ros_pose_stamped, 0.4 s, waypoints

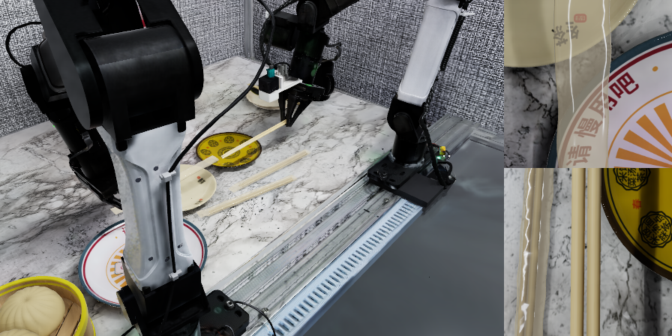R 233 -186 78, 0 38 -93, 100 -2 -1, 9. L 241 221 78, 2 -24 -97, -100 0 -2, 14. Camera -282 464 516, 57 -60 -57, -72 -69 0
right_pose: {position: {x: 0.2332, y: -0.1860, z: 0.0782}, orientation: {x: -0.702, y: -0.686, z: -0.135, w: 0.136}}
right_gripper: {position: 0.0088}
left_pose: {position: {x: 0.2409, y: 0.2211, z: 0.0783}, orientation: {x: 0.702, y: -0.702, z: 0.091, w: 0.080}}
left_gripper: {position: 0.0144}

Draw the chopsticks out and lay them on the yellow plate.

right_pose: {position: {x: 0.2286, y: -0.1894, z: 0.0828}, orientation: {x: -0.699, y: -0.688, z: -0.137, w: 0.139}}
right_gripper: {position: 0.0000}
left_pose: {position: {x: 0.2325, y: 0.2203, z: 0.0720}, orientation: {x: 0.694, y: -0.709, z: 0.084, w: 0.092}}
left_gripper: {position: 0.0076}
